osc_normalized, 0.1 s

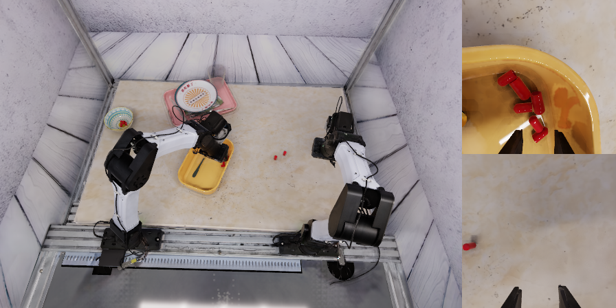R 316 -364 122, 41 -7 -91, -17 -99 0, 29. L 320 6 46, 11 -36 -93, -47 -84 27, 24. Camera -165 -37 951, 48 1 -87, 3 -100 1

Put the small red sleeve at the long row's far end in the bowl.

[0.000, 0.000, 0.000, 0.000, 0.000, 0.000, 0.31, -0.004, 0.001, -0.004, 0.005, 0.004, 0.000, 0.45]
